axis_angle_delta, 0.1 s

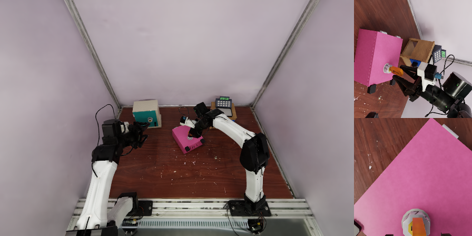R 386 -14 134, 17 45 -88, 94 -35 -1, 38. L 290 222 296, 70 -56 -45, 37 -26 89, 69. Camera -112 59 873, 64 1 -77, 0 -100 -2

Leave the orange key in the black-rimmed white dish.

right position: -0.1 0.0 0.1; rotation: 0.55 0.72 0.42 0.6; gripper: 0.0
left position: 0.0 0.0 0.0; rotation: 0.45 -0.50 0.74 0.1; gripper: 7.0
